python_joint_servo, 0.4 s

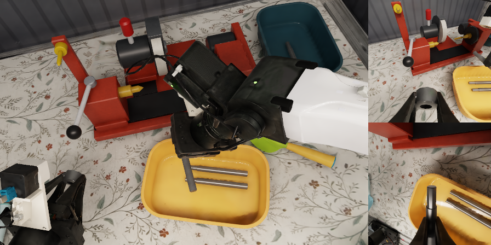R joints 41 93 73 -42 -9 46, 277 -22 141, 22 42 -88, 2 -90 -43, 12. L joints -39 34 22 -10 -16 -6, 240 168 187, 86 -35 -36, -38 -93 -1, 28. Camera 61 -12 625, 48 -4 -88, -22 -97 -8
right.servo_j([0.710, 1.628, 1.269, -0.736, -0.158, 0.795])
right.gripper.move(0.012)
left.servo_j([-0.687, 0.591, 0.382, -0.174, -0.287, -0.105])
left.gripper.move(0.028)

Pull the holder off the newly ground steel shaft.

right.servo_j([0.718, 1.698, 1.320, -0.882, -0.207, 0.378])
right.gripper.move(0.000)
left.servo_j([-0.689, 0.599, 0.385, -0.181, -0.287, -0.111])
left.gripper.move(0.015)
